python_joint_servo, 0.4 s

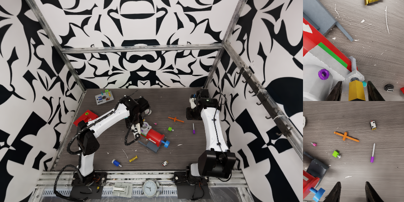R joints -7 81 83 -73 -7 -4, 301 -314 216, 33 9 -94, 0 -100 -10, 36. L joints -47 116 111 -86 -1 118, 261 32 152, 0 4 -100, -28 96 4, 37. Camera -133 -87 921, 62 1 -78, 0 -100 -2
right.servo_j([-0.114, 1.415, 1.446, -1.276, -0.129, -0.074])
right.gripper.move(0.036)
left.servo_j([-0.815, 2.020, 1.945, -1.494, -0.024, 2.059])
left.gripper.move(0.037)

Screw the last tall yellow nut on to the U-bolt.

right.gripper.move(0.035)
left.servo_j([-0.816, 2.007, 1.958, -1.510, -0.021, 1.928])
left.gripper.move(0.038)
